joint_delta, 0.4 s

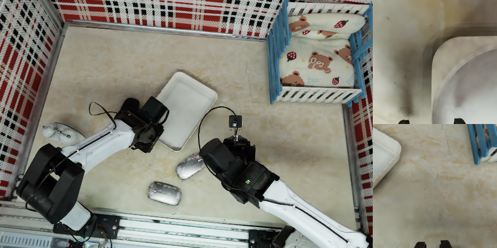R joints 54 77 57 -42 43 36, 274 -126 170, 75 -13 -65, 0 -98 20, 10. L joints -30 100 59 -37 0 -92, 298 135 25, 18 -10 -98, 87 -46 21, 33. Camera 36 7 919, 34 2 -94, 10 -100 2

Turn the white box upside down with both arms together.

R500500500500500500499 L500500499500501500467
